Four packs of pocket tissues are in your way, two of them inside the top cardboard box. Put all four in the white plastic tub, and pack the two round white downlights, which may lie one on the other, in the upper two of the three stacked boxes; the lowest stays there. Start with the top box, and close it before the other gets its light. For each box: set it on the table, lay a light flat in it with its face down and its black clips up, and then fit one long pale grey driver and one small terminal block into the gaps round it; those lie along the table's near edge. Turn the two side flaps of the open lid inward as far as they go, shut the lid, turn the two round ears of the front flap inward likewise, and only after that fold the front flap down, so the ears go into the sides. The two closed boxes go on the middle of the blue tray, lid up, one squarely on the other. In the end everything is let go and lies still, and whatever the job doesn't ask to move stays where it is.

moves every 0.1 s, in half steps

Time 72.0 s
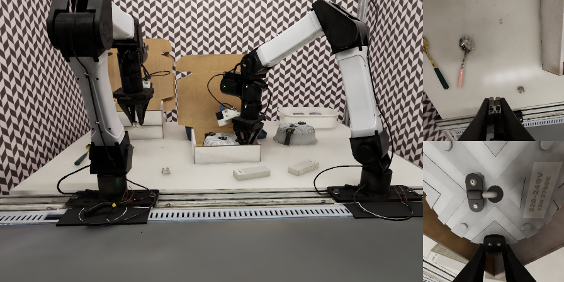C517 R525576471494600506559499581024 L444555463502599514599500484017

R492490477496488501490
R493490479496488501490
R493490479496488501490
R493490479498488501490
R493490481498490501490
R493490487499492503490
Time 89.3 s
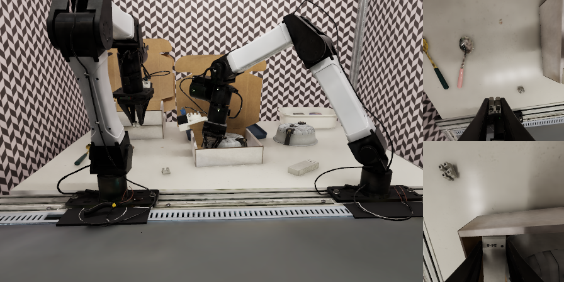C517 R496578463478597487501513599035 L444555463502599514599500484017

R506506498
R506506498
R506506498
R506500498499500498514
R506492498499500498507
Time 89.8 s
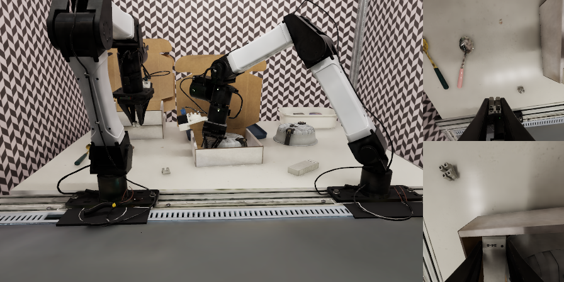C517 R495578463477597488501513599038 L444555463502599514599500484017

R506460500502498499506
R512438498505496496500
R511404500509494497500
R505374502517492500500
R507360502521494505460
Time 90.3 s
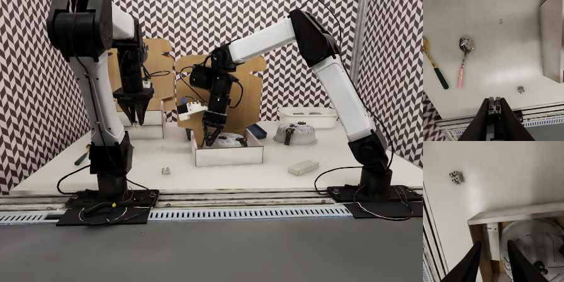C517 R496571464478597490502511599042 L444555463502599514599500484017

R518362496522498507460
R558398490504512518480 L527502497500512500490
R592430489489524529500 L553504494501526502490
R628458491470540542500 L599508491501546502490
R637464503463552557500 L628512489499560504490
